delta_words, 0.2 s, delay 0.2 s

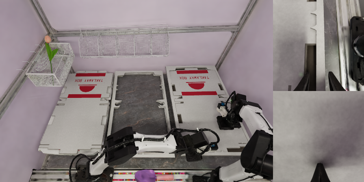R 458 793 331, 0 100 4, 100 0 -1, 0. L 290 797 197, 59 81 0, 0 0 -100, 36. Camera 876, -3 79 61, 100 3 0

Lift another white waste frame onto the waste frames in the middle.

R left 5 down 24 near 14 tipnear 5 tipleft 2 L down 2 near 2 tipaway 0 close 1
